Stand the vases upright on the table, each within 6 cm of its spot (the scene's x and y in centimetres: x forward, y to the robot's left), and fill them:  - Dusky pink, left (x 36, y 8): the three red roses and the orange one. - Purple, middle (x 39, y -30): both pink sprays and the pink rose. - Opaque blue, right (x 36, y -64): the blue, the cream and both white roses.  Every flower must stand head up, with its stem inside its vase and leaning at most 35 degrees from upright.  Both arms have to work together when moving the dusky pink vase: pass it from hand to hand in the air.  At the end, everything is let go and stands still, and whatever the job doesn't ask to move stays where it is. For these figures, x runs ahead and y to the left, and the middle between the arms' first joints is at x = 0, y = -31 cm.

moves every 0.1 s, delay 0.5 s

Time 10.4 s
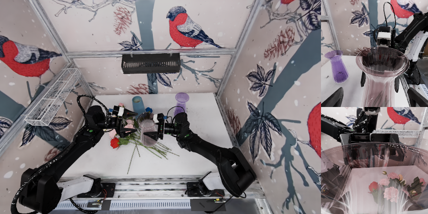C550 R475650342400499508508500600075 L468641343600506507507499400094

R500503500 L509501506
R500503500 L503500507501497500500
R500503500 L502500506
R500503500 L502500505
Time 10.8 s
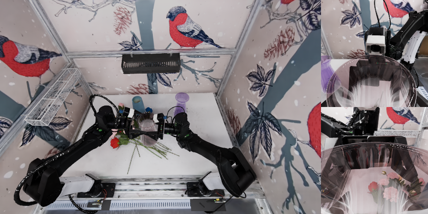C550 R475650342400499509509500600075 L479641340600505500500500400094

R500503500 L502501505
R500503500 L502502504
R500503500 L501501502
R500503500
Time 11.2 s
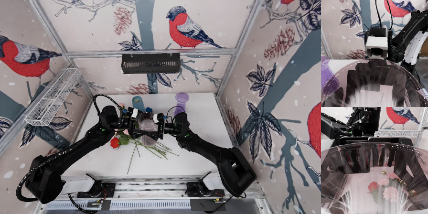C550 R475650342400499509509500600075 L482641341600505501501500400094

R500503500
R500503500
R500502500 L500499499500500500463
R500502500 L500500499500500500463
